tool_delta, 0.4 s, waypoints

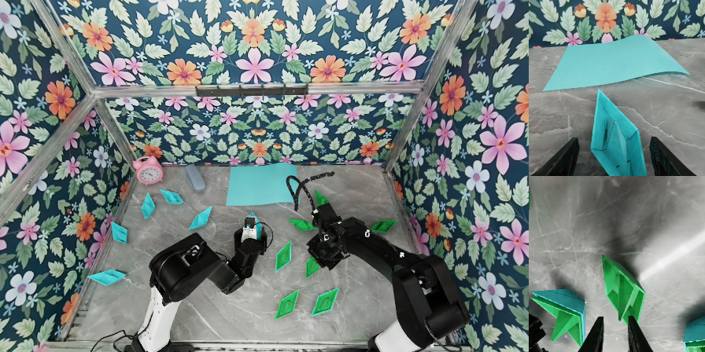R 141 843 357, -22 97 10, 64 22 -74, 21. L -66 865 482, 12 31 94, 99 2 -13, 66. Camera 910, -2 76 65, 100 3 0

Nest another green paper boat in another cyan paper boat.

R500507520497499500499 L490501504500503499499
